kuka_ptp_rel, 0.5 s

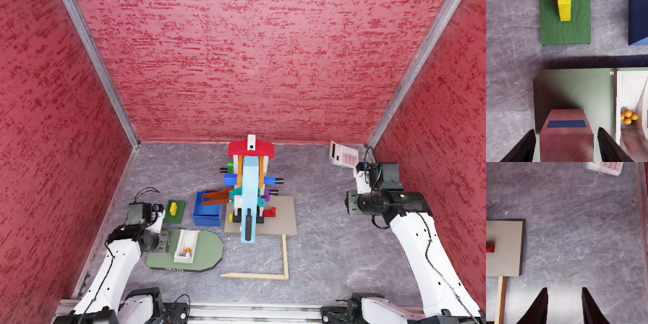R joints -1 66 66 -58 -1 0, 288 -307 225, 52 0 -85, 0 -100 0, 33. L joints 7 58 32 -44 3 10, 209 324 74, 35 -1 -94, -4 -100 0, 62. Camera -122 37 898, 65 1 -76, 2 -100 1

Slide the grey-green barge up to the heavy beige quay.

R: GRIP(33.1)
L: PTP_REL {A1 0.06, A2 -0.26, A3 -0.08, A4 -0.13, A5 -0.10, A6 0.07}
L: GRIP(22.1)
